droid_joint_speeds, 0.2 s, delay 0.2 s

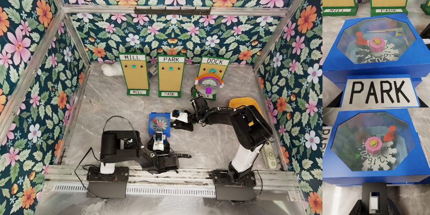R joints 30 102 47 -5 -39 -47, 264 -28 46, 1 74 -67, 100 -3 -2, 31. L joints -84 106 31 3 -67 -69, 182 62 34, 93 -2 -37, -3 -100 -2, 66. Camera -187 37 990, 51 2 -86, 3 -100 0

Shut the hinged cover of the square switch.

[-0.01, 0.08, -0.03, 0.10, 0.00, -0.01, 0.70, 0.00, 0.00, 0.00, 0.00, 0.00, 0.00, 0.72]
